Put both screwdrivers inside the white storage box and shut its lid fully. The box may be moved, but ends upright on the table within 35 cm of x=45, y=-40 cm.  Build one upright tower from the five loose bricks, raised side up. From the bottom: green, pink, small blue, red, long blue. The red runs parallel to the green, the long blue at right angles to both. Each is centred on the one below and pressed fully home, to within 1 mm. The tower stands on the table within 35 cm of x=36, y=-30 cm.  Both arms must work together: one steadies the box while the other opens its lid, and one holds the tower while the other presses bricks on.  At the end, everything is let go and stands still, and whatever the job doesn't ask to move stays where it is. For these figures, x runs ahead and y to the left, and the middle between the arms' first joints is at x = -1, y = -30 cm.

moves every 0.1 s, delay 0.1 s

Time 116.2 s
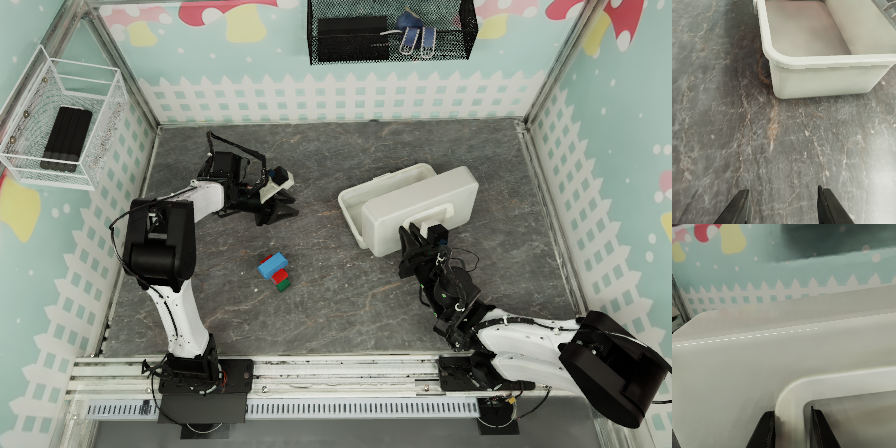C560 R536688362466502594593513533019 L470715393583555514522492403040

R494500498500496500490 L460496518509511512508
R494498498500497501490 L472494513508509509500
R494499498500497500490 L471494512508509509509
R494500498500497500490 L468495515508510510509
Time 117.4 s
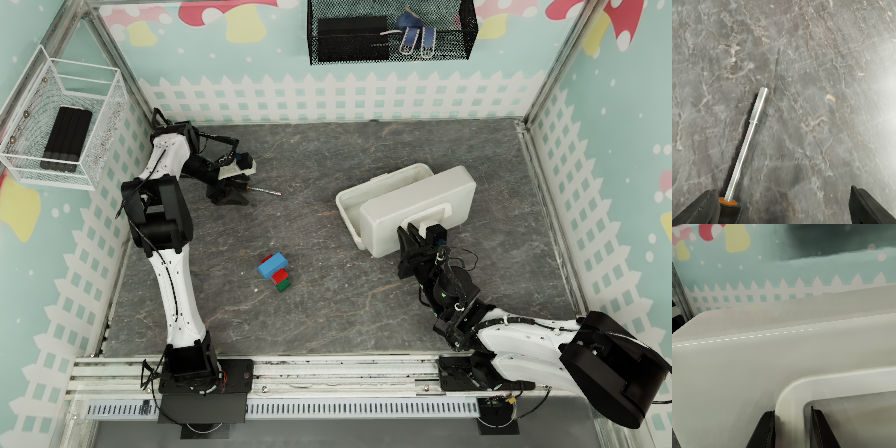C560 R535688361464502593593513535019 L437720410562578503503502400072

L478500530513503505505
L483500531513502503500
L489503530513501501500
L494504526512499499500
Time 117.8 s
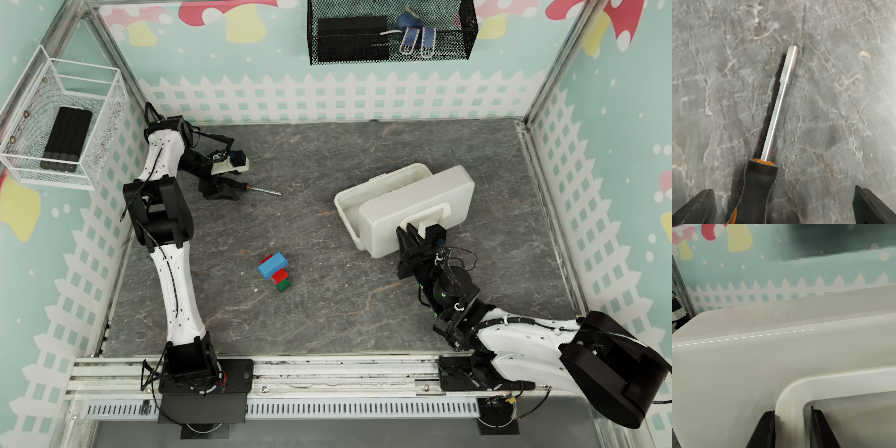C560 R535688361464502593592513536019 L432723415559581506501506400076

L496504525513499498500
L497500524513499498500
L498501519510499497500
L499502516508499497500
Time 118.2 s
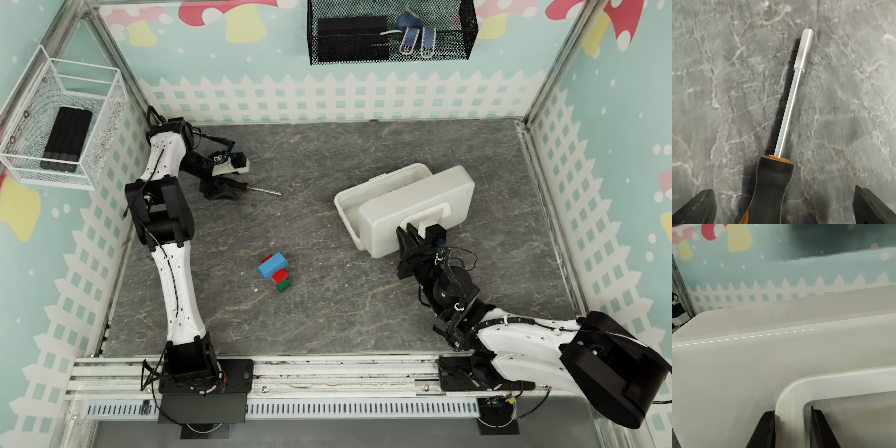C560 R535688361464502593592513536019 L431726417558581509501510400076

L499503513506499497500
L500503511505499497500
L500503510505499497500
L500502510505499497500
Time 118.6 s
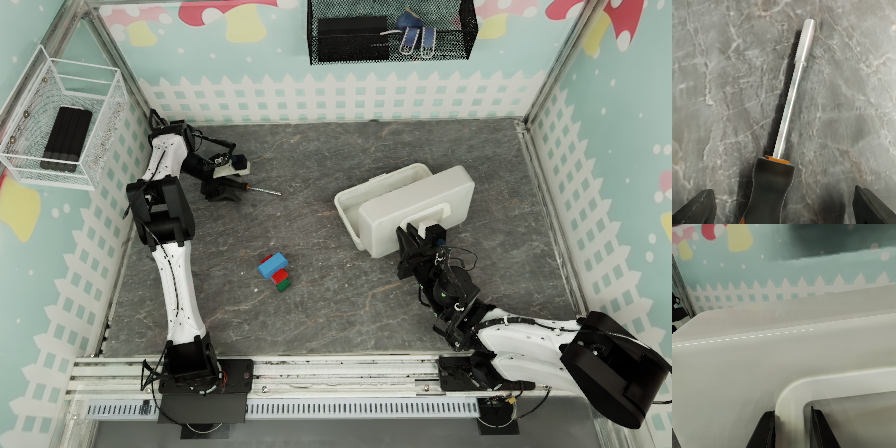C560 R535688361464502593592513536019 L431729417559581507501508400076

L500501511506499497500
L500498513507499497500
L499496513507499497500
L499495514507499497500
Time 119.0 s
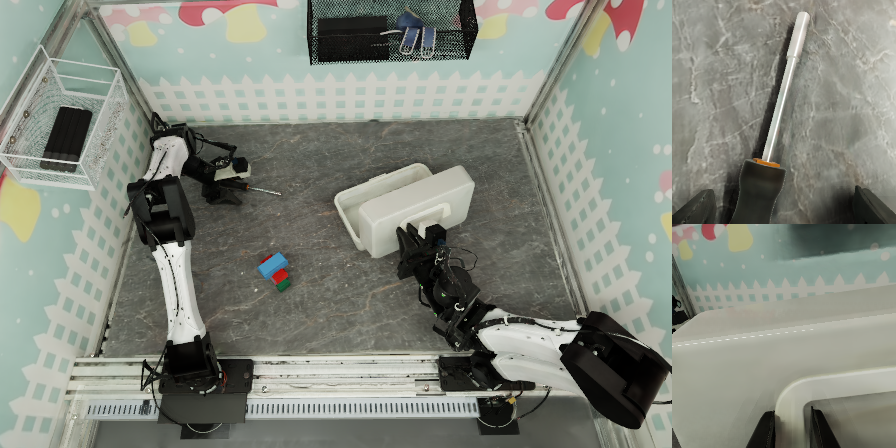C560 R535688361464502593592513536019 L432730416559581506501506400076

L499494514508499497500
L499494514508499497500
L499492513507499497500
L500493509505499497500
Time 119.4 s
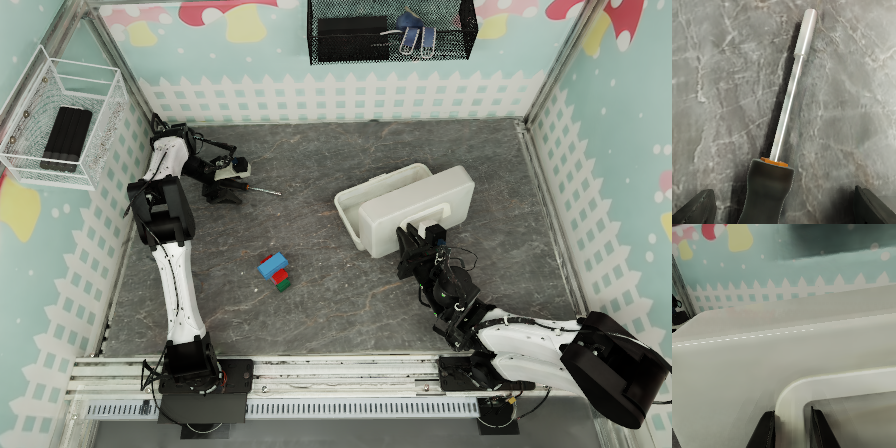C560 R535688361463502593592513536019 L431731418560580509502510400076

L500494506503499498500
L501495504
L501496502
L500497501
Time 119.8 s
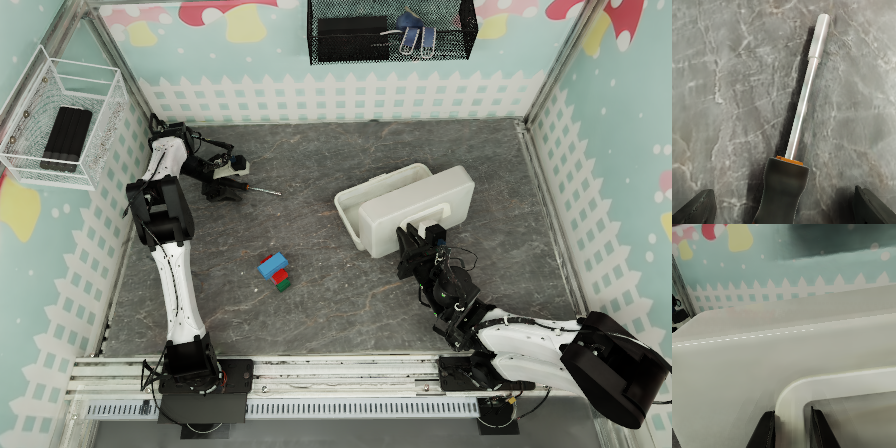C560 R535688361463502593592513536019 L431730419561578511503512401076

L500497501
L500497501
L500497501
L500498500
hold
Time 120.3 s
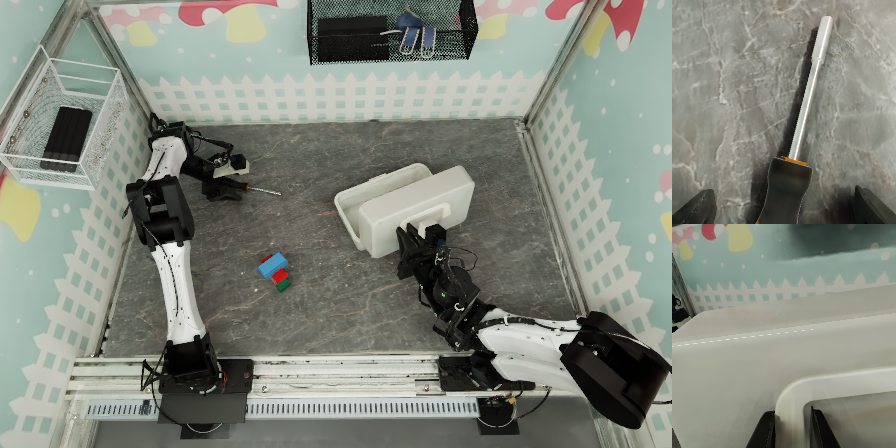C560 R535688361463502593592513536019 L431730420561578512503512401076

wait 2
L499502501500501501500
L498505503500502501500
L498506504
L498511501
L499515496497502500474
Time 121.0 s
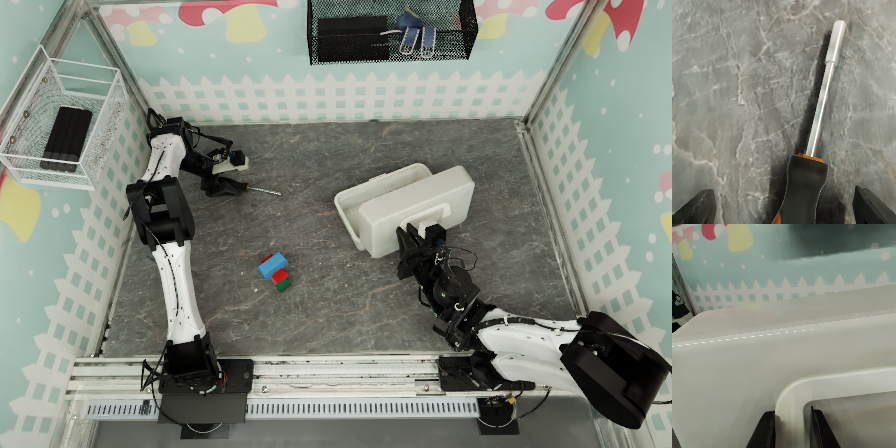C560 R535688361463502593592513536019 L431728422561578514503515401076

L499514495497502500474
L499512496498502500486
L499510497
L499509497
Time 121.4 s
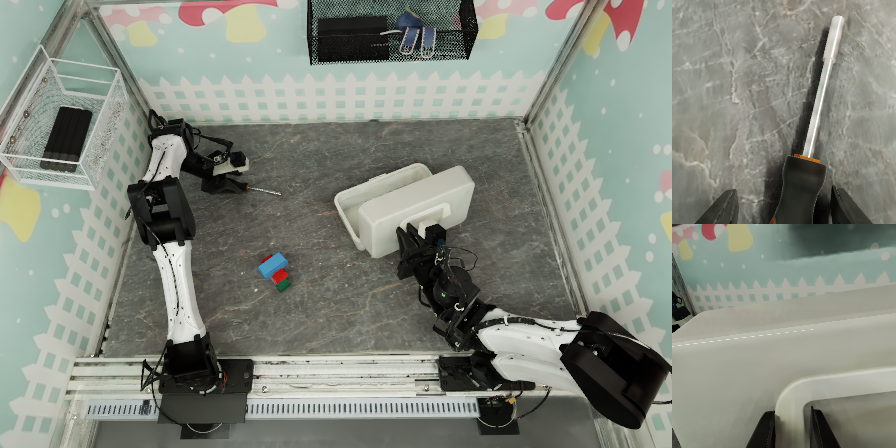C560 R535688361463502593592513536019 L431729422561578512503513401051

L499508498
L499506498
L499502499
L499501499500500500460
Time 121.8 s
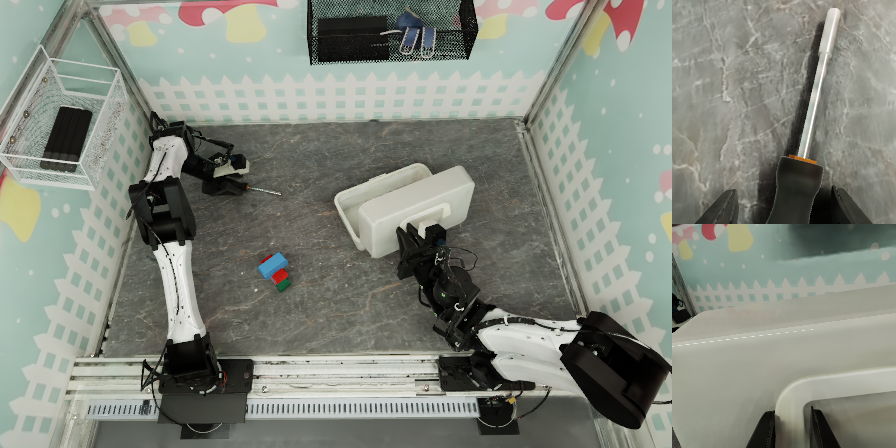C560 R535688361463502593592513536019 L431731421562578511501513401051

L499501499500500500460
L499502499499500500469
L499502499499500500475
L500501499499500500475
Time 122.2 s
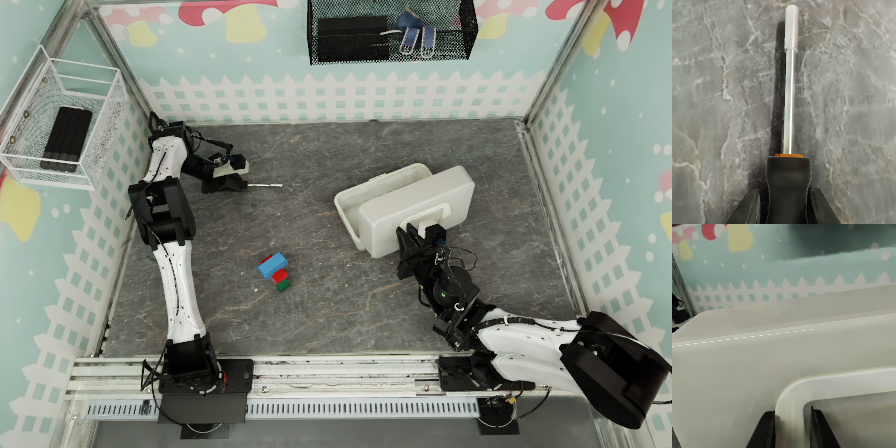C560 R535688361463502593592513536019 L431731421562578511501513401026

L500501500500500501475
L501486497
L501471495
L515457489499498500490
L528443485499496500490
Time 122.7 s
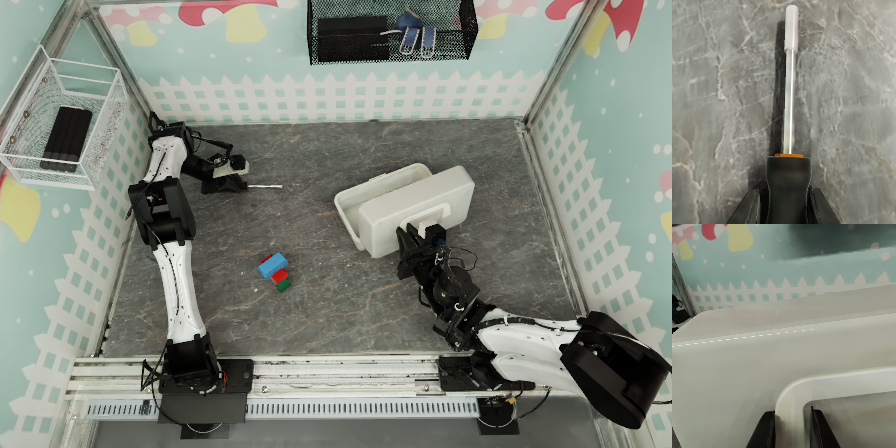C560 R535688361463502593592513536019 L431730419562578508501510400026

L539441485501494501490
L547444489503493501490
L548455493504492501490
L532470499504492501490
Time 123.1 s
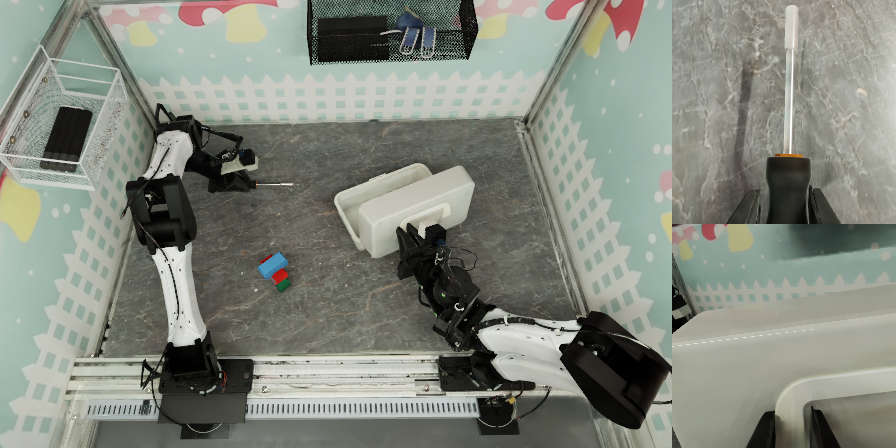C560 R535688361463502593592513536019 L444718412561579507505506400026

L528475500504491501490
L530474499504490500490
L536468496504490500490
L531466500506492500490
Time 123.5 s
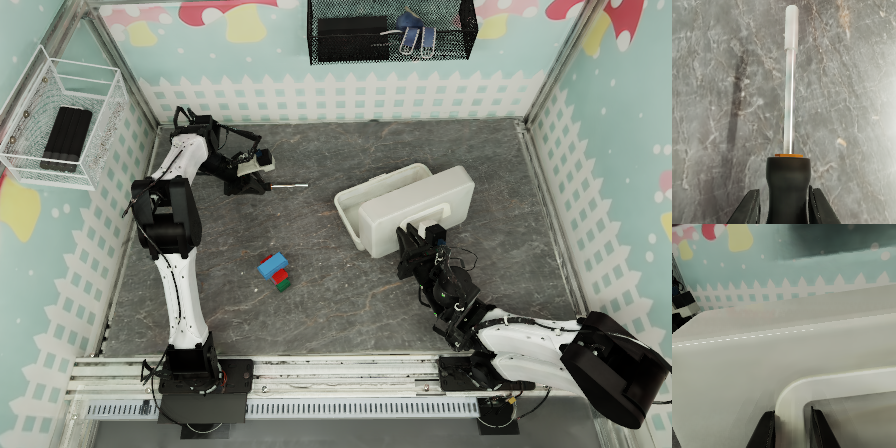C560 R535688361463502593592513536019 L452717408560580507512500401026

L535465501507492500490
L535469499506491500490
L538472495504490500490
L530472499505491499490
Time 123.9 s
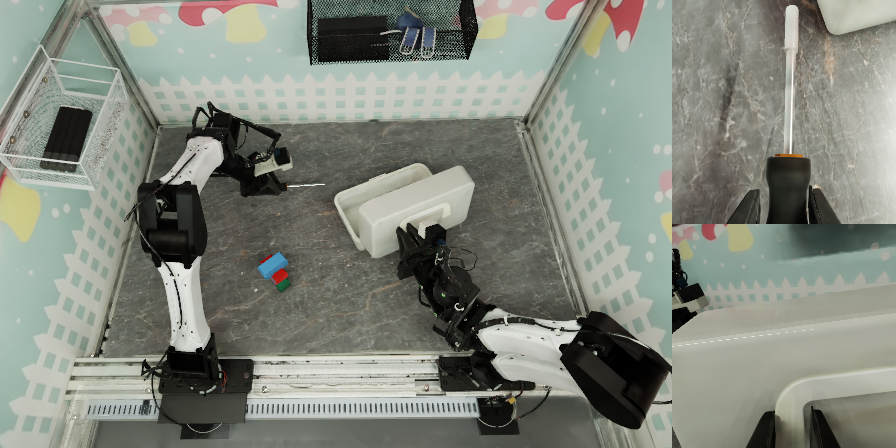C560 R535688361463502593592513536019 L463713405558581509517499401026

L533472499506491499490
L535474498506490498490
L540474495506490498490
L532474499507491498490
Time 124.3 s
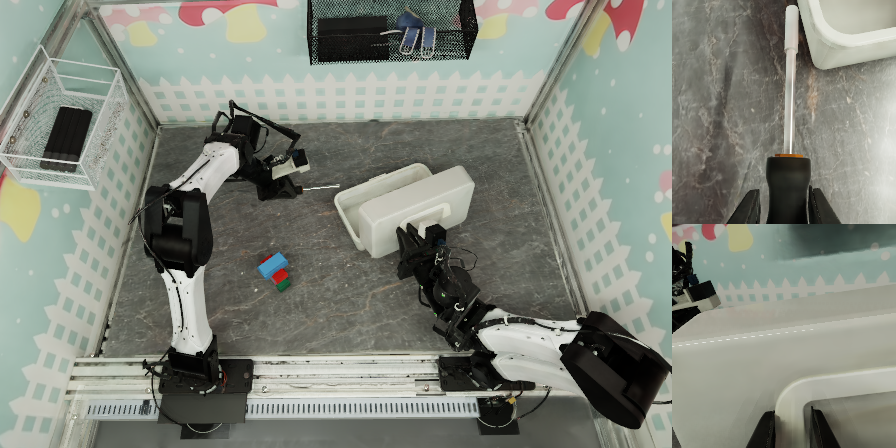C560 R535688361463502593592513536019 L474712401557582511523497403026

L535474500507491498490
L536476500507490497490
L540477497507489497490
L532477500507491497490
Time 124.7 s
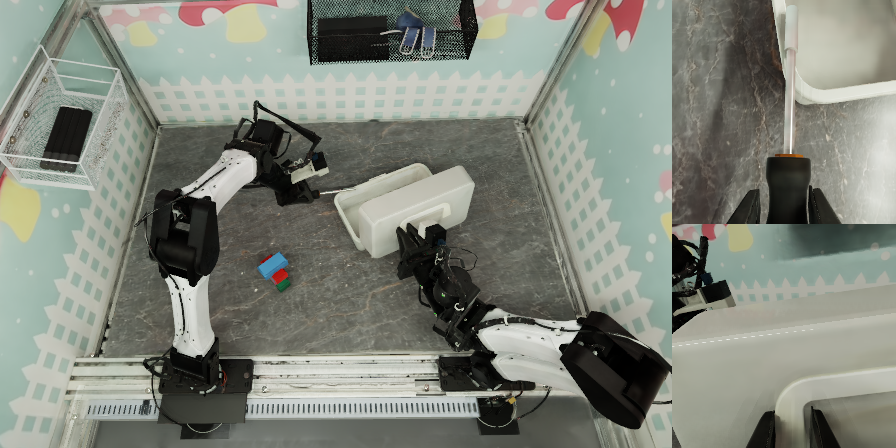C560 R535688361463502593592513536019 L485712397555583512528496404026

L536475500508491496490
L538474502508490496490
L542475500508489496490
L533474502508491496490
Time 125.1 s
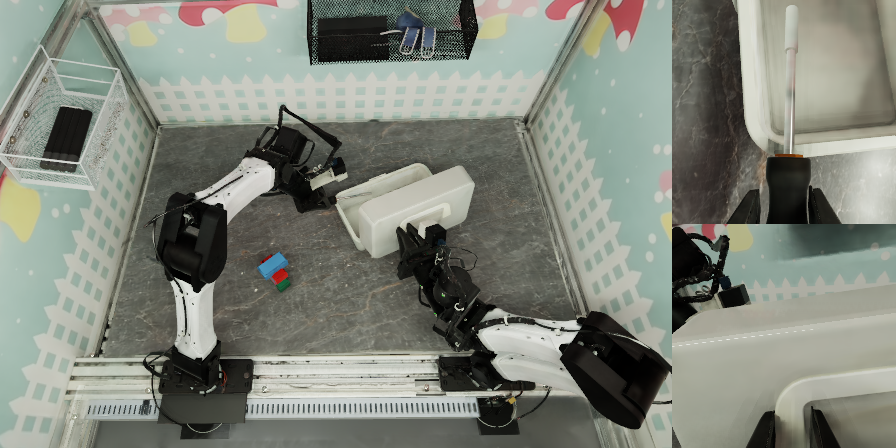C560 R535688361463502593592513536019 L496713393553584514534495406026

L536475504508492495490
L538477508507491495490
L542478511508491495490
L549480518508493495490
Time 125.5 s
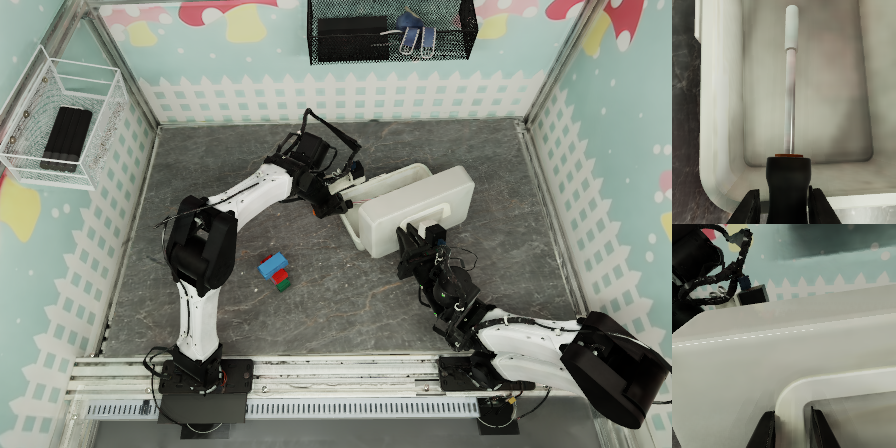C560 R535688361463502593592513536019 L505711390552584517538495408026

L553486521508494495490
L546489523507494495490
L541497520506495496490
L541501519506496496490
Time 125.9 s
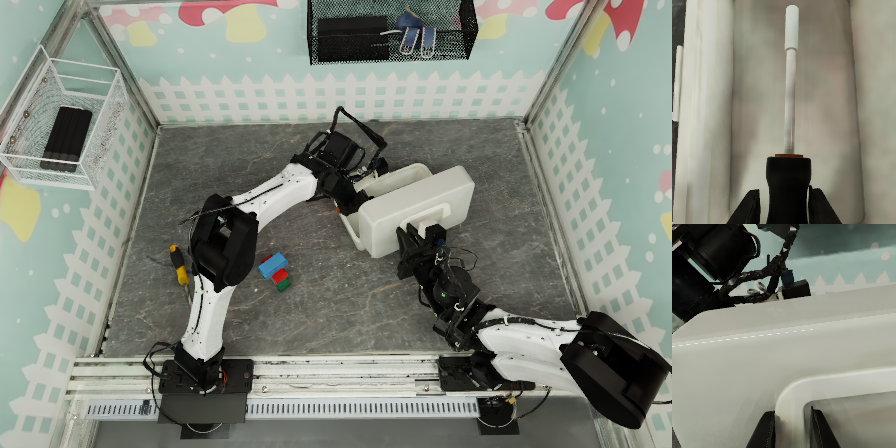C560 R535688361463502593592513536019 L519713393552584518540496408026

L534508513506496495490
L526514506506497495490
L517506504507497495490
L514506505507497495490
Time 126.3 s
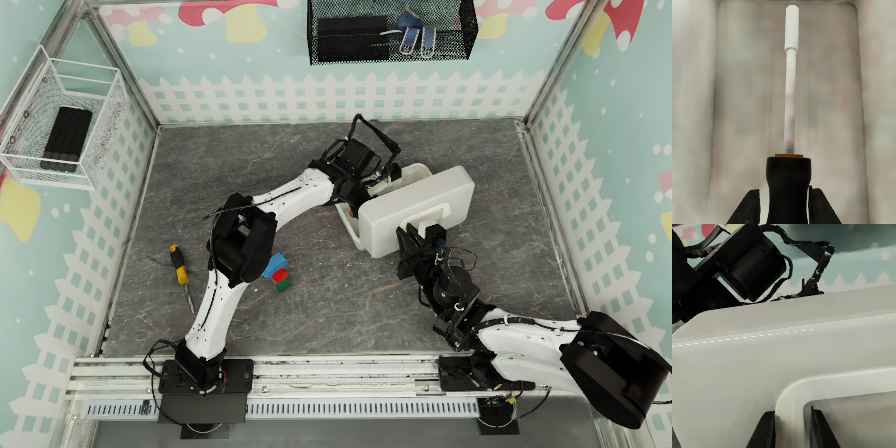C560 R535688361463502593592513536019 L525721393551584518540495409026

L514506506507497495490
L515507506507498495490
L515506505507498495490
L514503505507498495490
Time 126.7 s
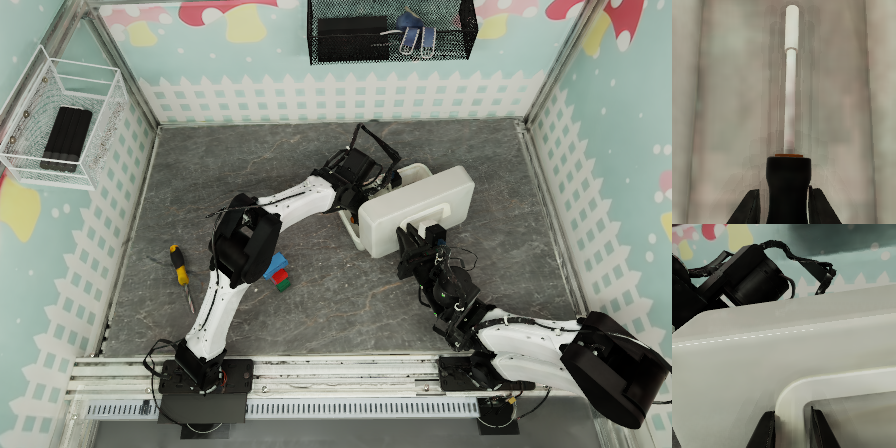C560 R535688361463502593592513536019 L526726392551584519541496409026

L514500505507498495490
L514498506507498495490
L513498506506498495490
L512500505506498495490
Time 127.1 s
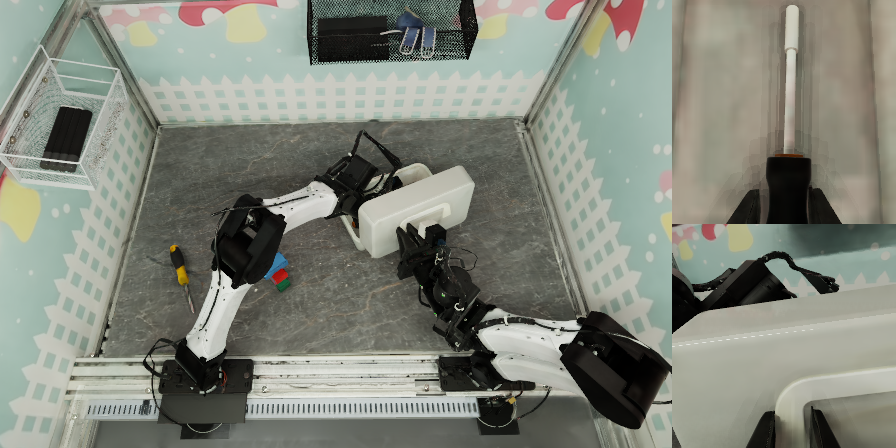C560 R535688361463502593592513536019 L527729391551583520541497409026

L512501504505498495490
L511501504505499496490
L510500503504499497490
L508499503504499497490
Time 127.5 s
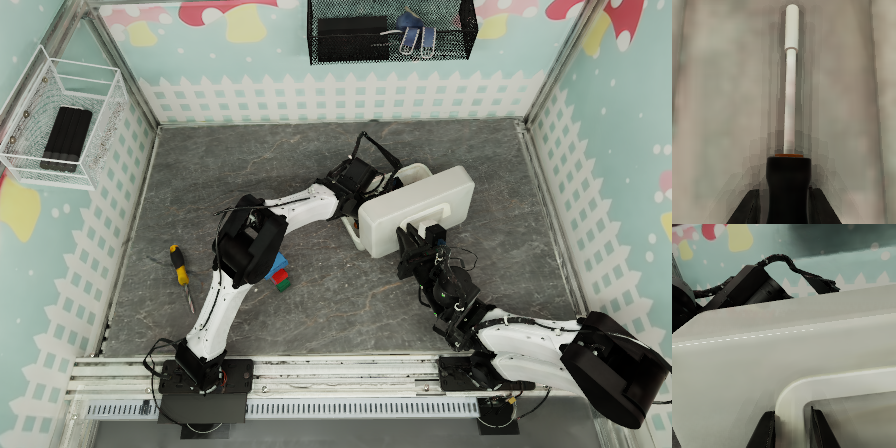C560 R535688361463502593592513536019 L528730392553582522541497409026

L508499502503499498490
L507499502503499498490
L507498502503499498490
L506498502503499498490
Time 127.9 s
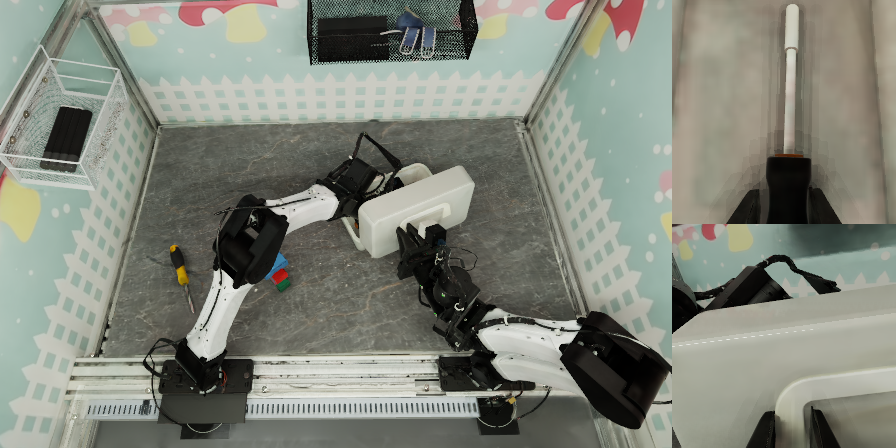C560 R535688361463502593592513536019 L529730392553582522541498409026

L505498502503499498490
L503497502
L501497502
L500496502
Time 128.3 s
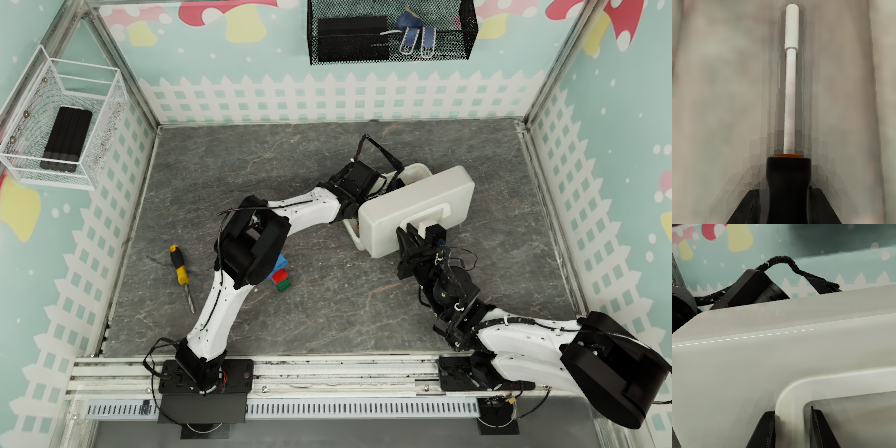C560 R535688361463502593592513536019 L530730392554581524542499409026

L500496502
L500496501
L500496501
L500496501
L500496501
L500497501
L501497500
L501497500500500500517
L501497500500500500517
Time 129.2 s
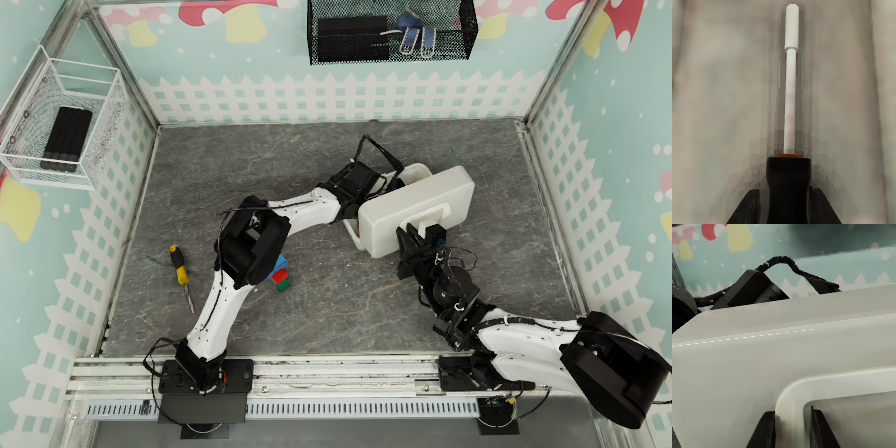C560 R535688361463502593592513536019 L530730392554580525542499409027

L500497501500500500515
L500497501
L500497501
L501497500
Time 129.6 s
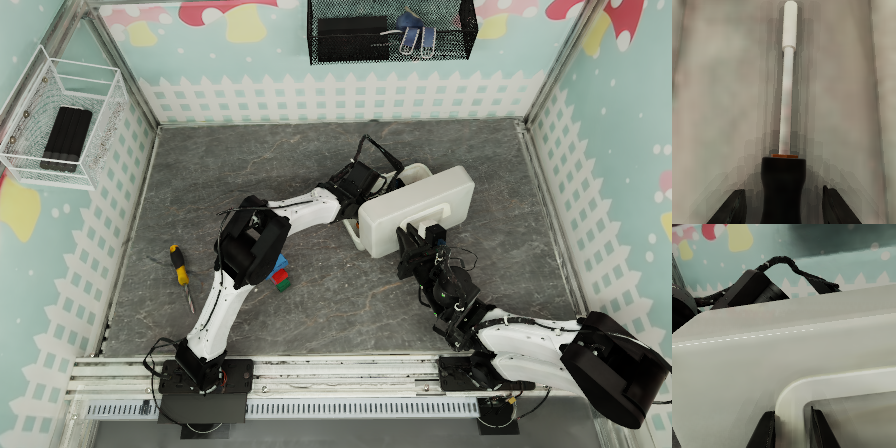C560 R535688361463502593592513536019 L530730392554580525542499409042

L491490497498502502500
L482482493495504504500
L473465493496504503500
L466447495497504501500
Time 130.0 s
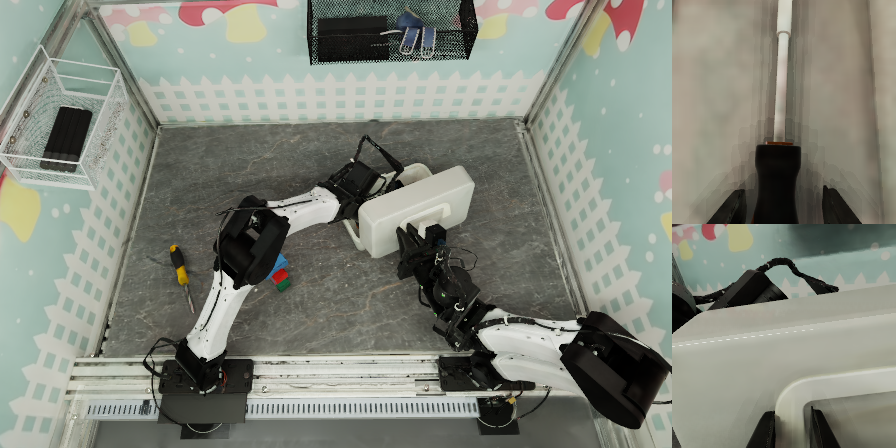C560 R535688361463502593592513536019 L527729390551583520541497409042

L461435496500503498500
L459433494501503498500
L455442489502500497500
L449455485502496498500
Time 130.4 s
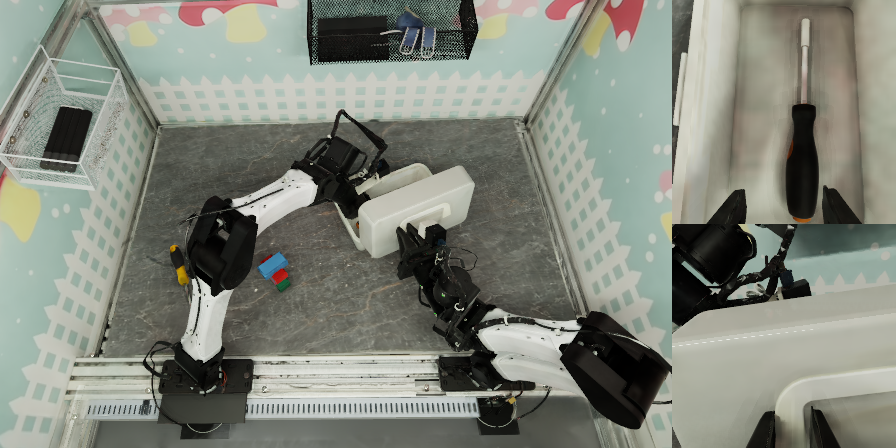C560 R535688361463502593592513536019 L515706392554580525542500409042

L448477480500493499500
L451490480499490500500
L455498481498489500500
L470500489499491500500
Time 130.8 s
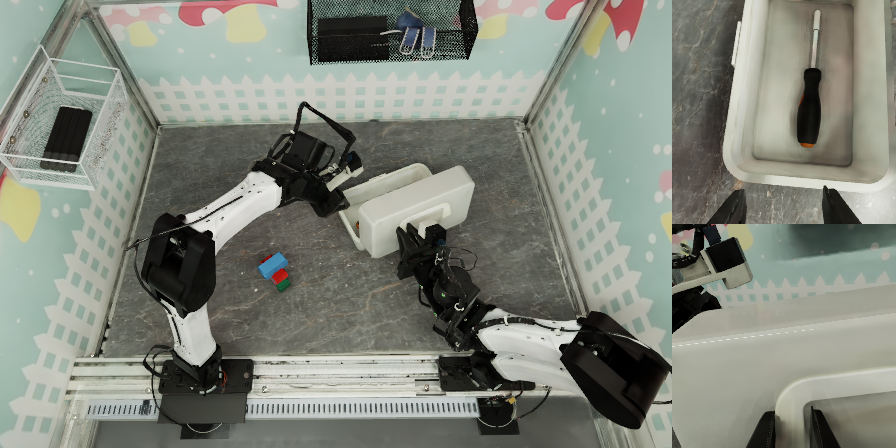C560 R535688361463502593592513536019 L499700385552580529550499414042

L470499494501488499507
L466498494502485499507
L460500491501483499500
L457497493502481498500
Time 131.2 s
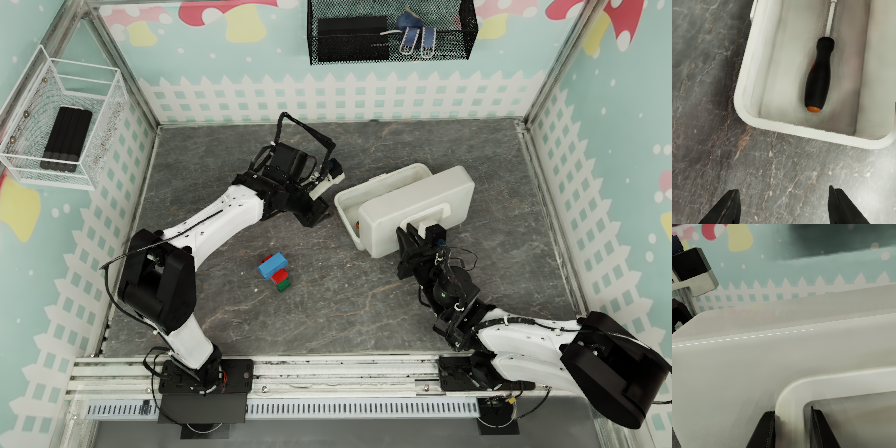C560 R535688361463502593592513536019 L489700381548581535560499420048

L457496494503480498500
L459498494503481498500
L458499493502480499507
L456500493502480499507
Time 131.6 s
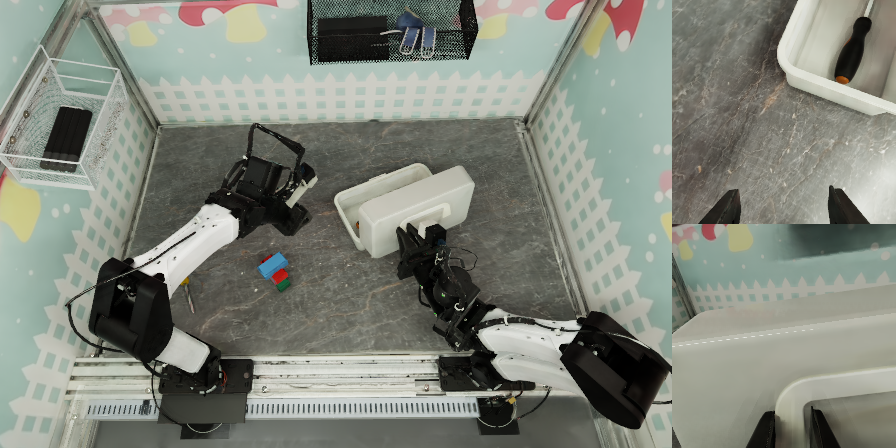C560 R535688361463502593592513536019 L476699378541579545574499433051

L457501492502481499500
L456504491502480499500
L456505491502480499500
L458506491501481500500
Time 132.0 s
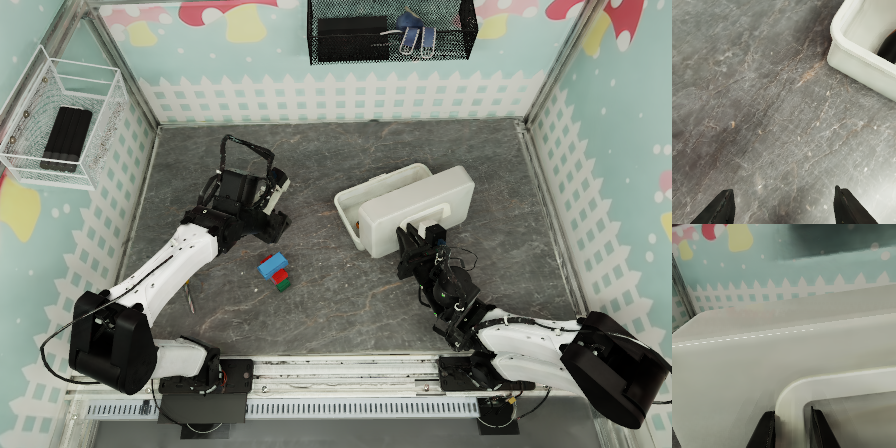C560 R535688361463502593592513536019 L462699374533578553586499448055

L457508491501481500507
L456510490501480500507
L457513489501481500500
L457514489501481500500
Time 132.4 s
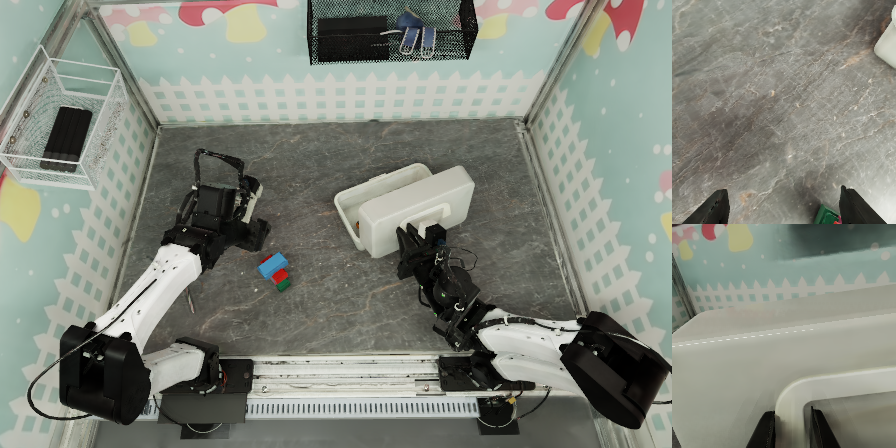C560 R535688361463502593592513536019 L449701370522577560594499466061

L457514490501481500500
L458515490501481500500
L457515491503481500507
L456514492504481500507
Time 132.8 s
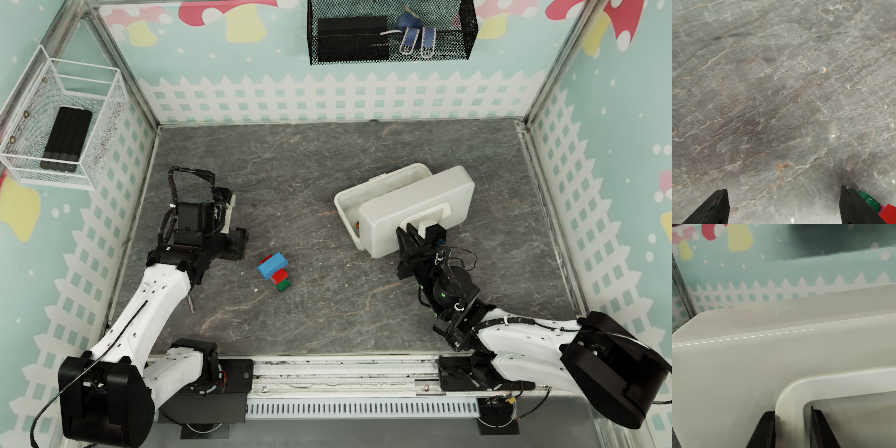C560 R535688361463502593592513536019 L436705366510577563599499485064

L457513493505482500500
L458511495505483501500
L458511495506484501500
L460510496506485501500
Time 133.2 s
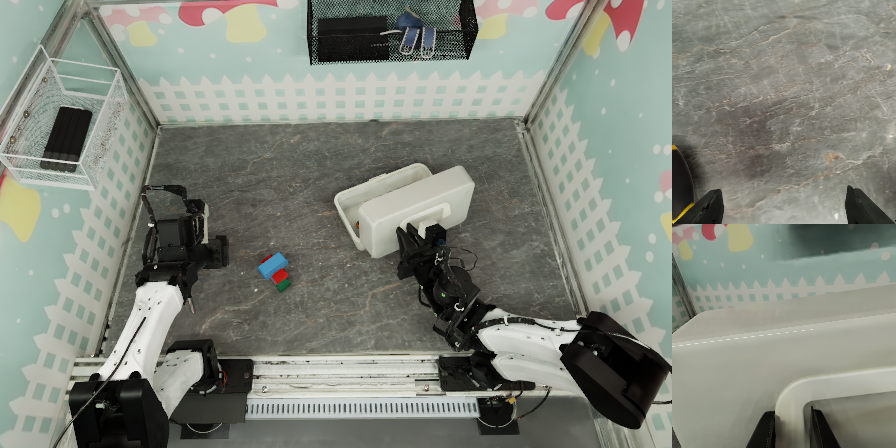C560 R535688361463502593592513536019 L422709363497575567600499505067

L459510494505485502508
L460510494505485502508
L459511493505485502500
L463515494505487503500
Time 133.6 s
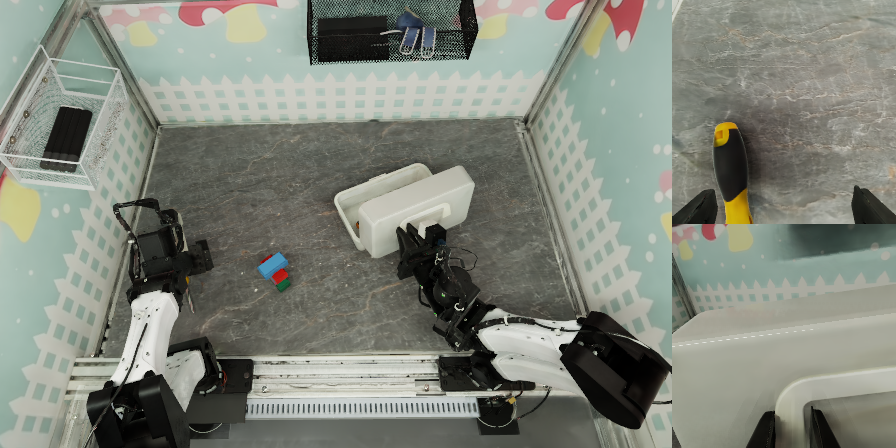C560 R535688361463502593592513536019 L408713360483572567597499525075

L467517496505489503500
L480522501505494503500
L488525504504498503500
L497523503502501502500
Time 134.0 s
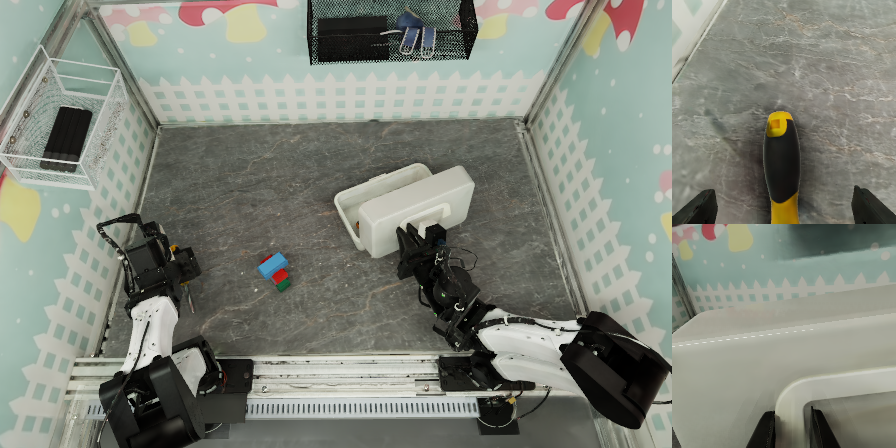C560 R535688361463502593592513536019 L401720358475571566594500535075

L498518501501501501500
L499512500501501501500
L499512498500501501500
L500513496498501500500
